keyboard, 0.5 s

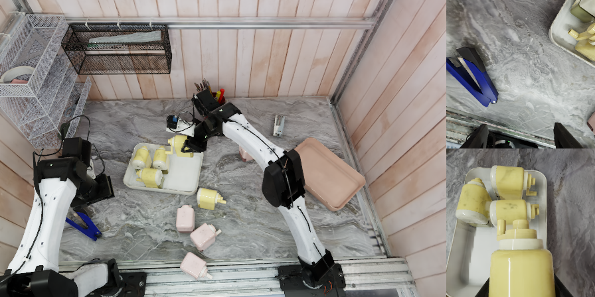R -121 788 536, -65 76 5, 8 0 100, 48. L -356 765 326, -7 98 17, 93 0 38, 66. Camera 932, 1 83 55, 100 -1 0

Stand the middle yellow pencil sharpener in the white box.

R> d4 f20 s17 x43
